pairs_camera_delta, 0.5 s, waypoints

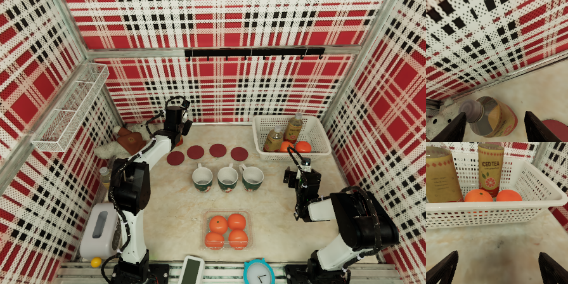R 384 125 933, 26 -48 84, 97 9 -25, 94. L -156 -105 994, -2 -38 92, 91 37 17, 67. Camera 898, -2 -64 -77

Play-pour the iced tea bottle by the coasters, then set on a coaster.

R: position x=+0 y=+0 z=+0 | L: position x=-30 y=+33 z=-7 rotation rx=+4.0 ry=+2.4 rz=-20.6 grip=+28
